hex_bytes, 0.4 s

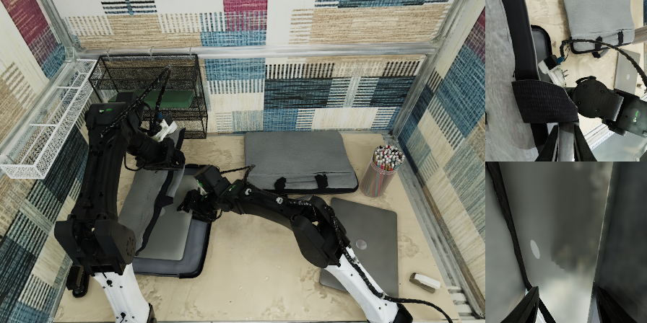R -197 814 473, -73 68 11, 68 73 -4, 55. L -190 599 491, 48 85 20, 87 -44 -21, 16. Camera 876, -2 77 64, 100 3 0

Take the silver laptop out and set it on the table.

82E67779E93D8577616697E47FE7F9800800800FFF
